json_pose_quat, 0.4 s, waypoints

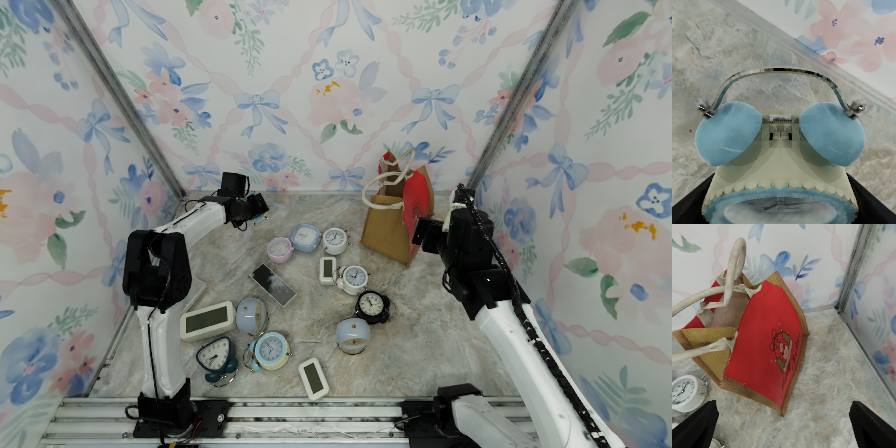R 360 -299 286, 88 -12 -45, -17 -98 -7, 92. L 584 235 81, 63 -7 -78, 33 -88 35, 83. Camera -46 -48 796, 63 0 -78, 0 -100 0
{"right": {"position": [0.360, -0.299, 0.286], "rotation": [0.014, 0.847, -0.091, 0.524], "gripper": 0.092}, "left": {"position": [0.584, 0.235, 0.081], "rotation": [0.115, 0.917, 0.217, 0.315], "gripper": 0.083}}

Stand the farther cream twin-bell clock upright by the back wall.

{"left": {"position": [0.617, 0.236, 0.106], "rotation": [0.070, 0.875, 0.094, 0.470], "gripper": 0.061}}
